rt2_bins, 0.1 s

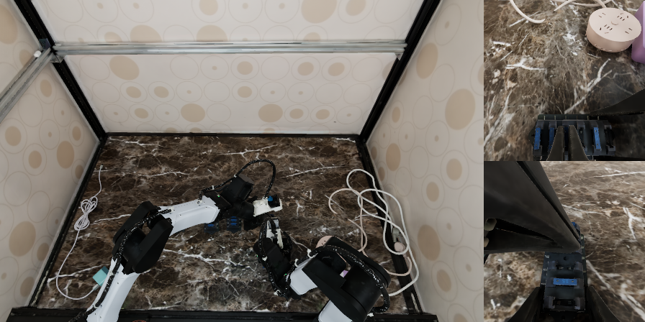R 283 -174 20, 83 0 -56, 1 -100 3, 46. L 330 -171 52, -3 -77 -63, -100 2 2, 4. Camera -100 -74 929, 62 -1 -79, -2 -100 -1

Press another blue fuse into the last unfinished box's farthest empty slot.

0 124 126 123 124 134 129 147 128 129 128 127 127 128 255
